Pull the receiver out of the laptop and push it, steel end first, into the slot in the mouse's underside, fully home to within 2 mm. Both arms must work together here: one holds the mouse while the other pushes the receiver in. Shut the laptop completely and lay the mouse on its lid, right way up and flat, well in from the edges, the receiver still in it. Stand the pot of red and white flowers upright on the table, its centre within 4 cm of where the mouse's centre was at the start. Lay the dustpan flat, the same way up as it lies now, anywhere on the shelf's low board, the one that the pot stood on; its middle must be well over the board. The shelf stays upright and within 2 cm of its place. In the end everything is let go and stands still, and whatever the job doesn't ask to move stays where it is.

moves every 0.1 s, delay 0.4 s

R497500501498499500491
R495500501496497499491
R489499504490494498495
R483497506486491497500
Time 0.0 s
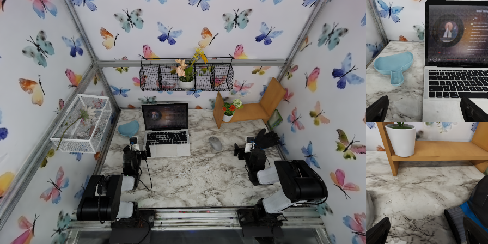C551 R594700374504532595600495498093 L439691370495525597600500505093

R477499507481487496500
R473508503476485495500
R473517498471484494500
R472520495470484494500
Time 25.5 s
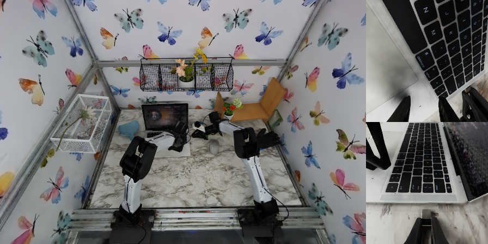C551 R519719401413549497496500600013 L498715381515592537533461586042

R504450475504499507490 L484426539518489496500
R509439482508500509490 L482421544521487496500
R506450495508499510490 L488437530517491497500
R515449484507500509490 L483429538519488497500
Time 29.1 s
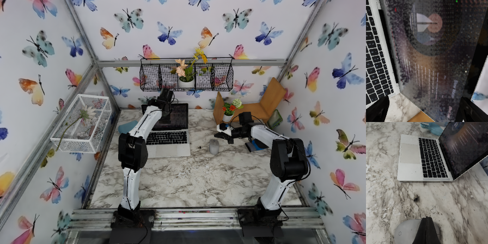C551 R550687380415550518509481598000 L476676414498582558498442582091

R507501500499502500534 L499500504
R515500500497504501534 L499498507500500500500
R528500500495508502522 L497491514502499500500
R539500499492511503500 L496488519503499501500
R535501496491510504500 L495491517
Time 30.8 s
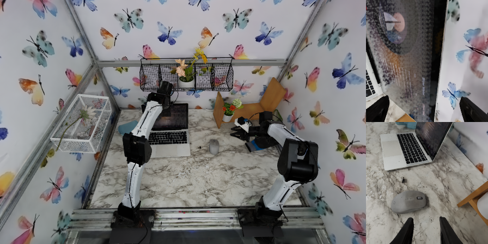C551 R575684385420550533533491594034 L475668423498578563496437578091

R505511498493502504500 L497504502
R502511497493501504500
R500511497493500504500
R499511497494500504500 L502498499
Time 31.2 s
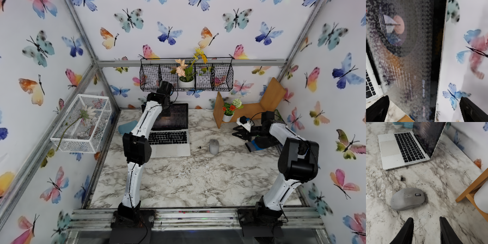C551 R577684385420550534536494593034 L474669423497578563497437578091

R499510497494500504500 L502498499
R499511497494500503500 L502499499
R500510497495500503500
R500506498497500502500
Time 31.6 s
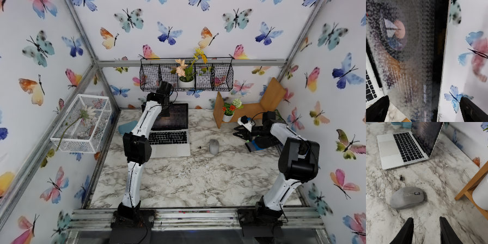C551 R579684386420550534537495593034 L474670423496579562497438579091

R500502498
hold
hold
hold
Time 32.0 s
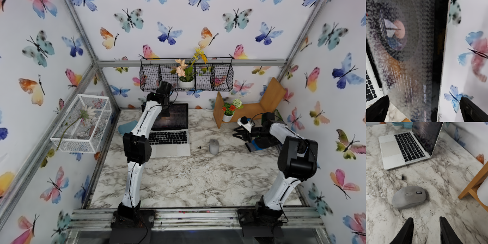C551 R578687385419549532537500593034 L474670423496579562497438579091

hold
L501497500
L500497501
L500496501
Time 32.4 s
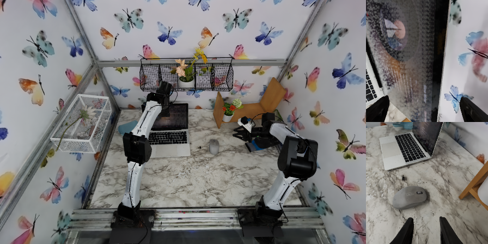C551 R579687385419549532537501593034 L474670423496579561497438579091

L500496501
L501496500
L501496501
L501496501
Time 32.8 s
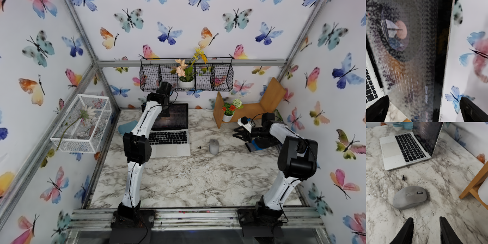C551 R578687385419549532537501593034 L473671423496579561497439579091

L500496501
R500498501 L500498500
R499498501
R499498501
R500498501
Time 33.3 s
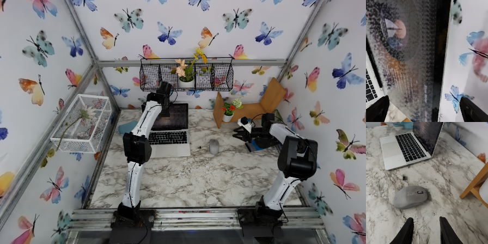C551 R578687385419549532537502593034 L474670423497579562497438579091

R500498501
hold
R500498501
R500498501
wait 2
R501498501 L500498500
R501498501 L500497500
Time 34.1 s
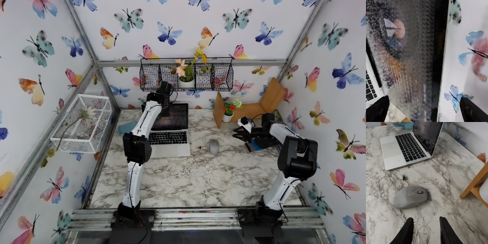C551 R578687385419549532537502593034 L474670423497579562497438579091

L500497500
L500497500
L500497500
L500497500
L500501502
L499505505
L499515511
L499525517
L498534517
L496544516
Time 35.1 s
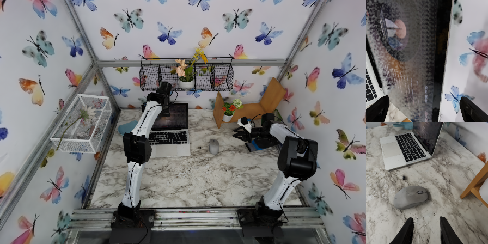C551 R578687385419549532537502593034 L474670423497579561497438579091

L496547507496499502500
L496542498496500502500
L498530486496500501500
L499508478
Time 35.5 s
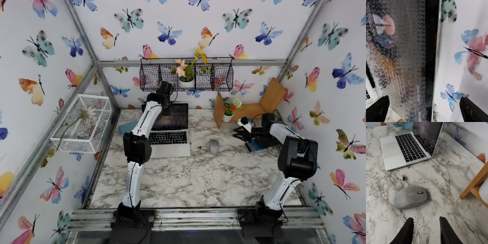C551 R578687385419549532537502593034 L474670426498576565496435576091

L500497464498500501500
L499501455495501502500
L499504465494500502500
L498508463493502504500
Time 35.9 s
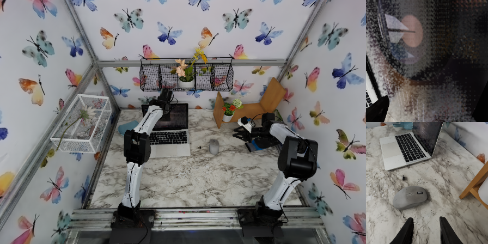C551 R578687385419549532537501593034 L473682425497579562496438578092

L497512460492503505500
L497515463491503505500
L497517458489505507500
L496521455488507508500
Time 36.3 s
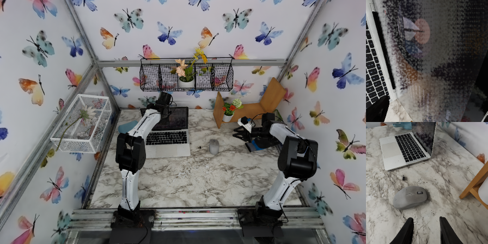C551 R578687385419549532537501593034 L474679415498578562496438578092

L495523459488506508500
L495525455485507509500
L495530452483508509500
L495529457484507509500
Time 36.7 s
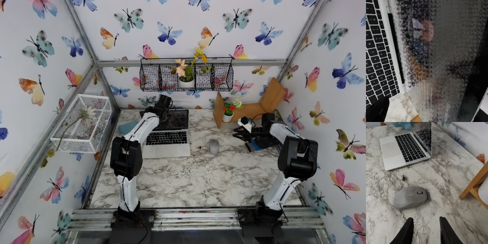C551 R578687385419549532537501593034 L474678405499579562499438579092

L495533451481509509500
L495537448479510509500
L495537452479509509500
L495543447475511509500
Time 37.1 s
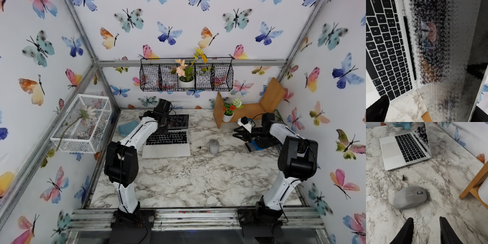C551 R578687385419549532537501593034 L474678397500581559504441581092

L494547444472512509500
L494546448474510508500
L493549445472511508500
L493550445471511507500
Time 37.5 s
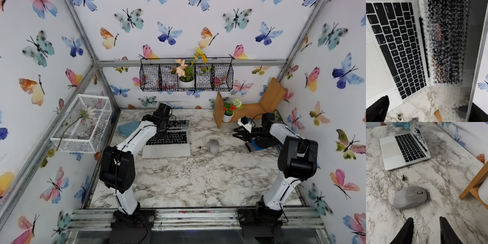C551 R578687385419549532537501593034 L473680388499585553512447584092

L493543452475510507500
L493549450472510506500
L493554449471511506500
L493549454473509506500
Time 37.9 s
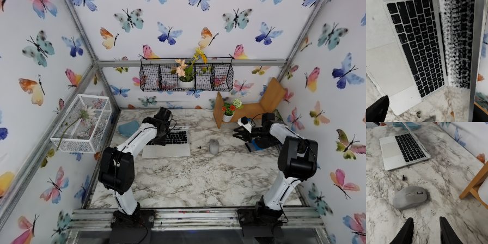C551 R578687385419549532537501593034 L473687381500590543519458589092

L492554456472508506500
L493553461473507505500
L493551464475507505500
L493548467478506504500
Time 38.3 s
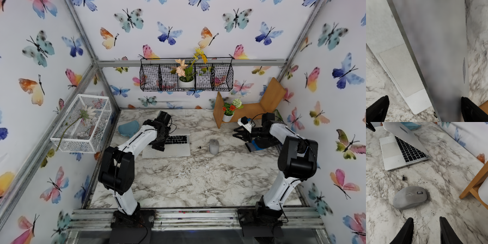C551 R578687385419549532537501593034 L473694373502595532526469591092

L493542471481506504500
L493537475483505503500
L493535477485504503500
L493533479486503503500
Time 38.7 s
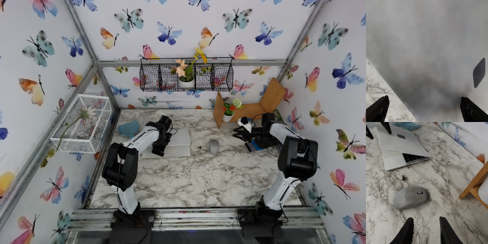C551 R578687385419549532537501593034 L473703368502598518532482593092

L493532480486503503500
L492532481486503504500
L492529481487503503500
L493527482488502503500
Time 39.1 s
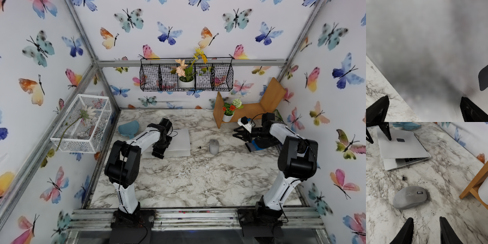C551 R579687385419549532537501593034 L473708366502599513535488593092

L493526482489502503500
L493525482489502503500
L493524482489502503500
L493523483489502503500
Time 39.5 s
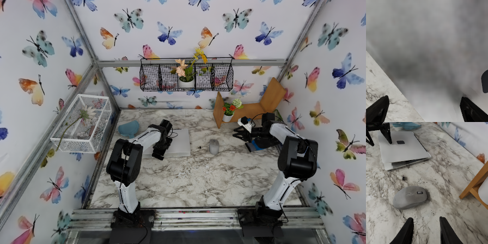C551 R579687385419549532537501593034 L473711365502600510536490593092

L493522483489502503500
L493522483489502503500
L493521483489501503500
L493518483490501503500
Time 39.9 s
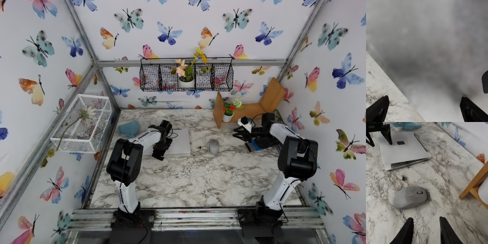C551 R579687385419549532537501593034 L473712365502600510537490593092

L494511485492500503500
L495504489495500502500
L496502491496500502500
L496502491496500502500
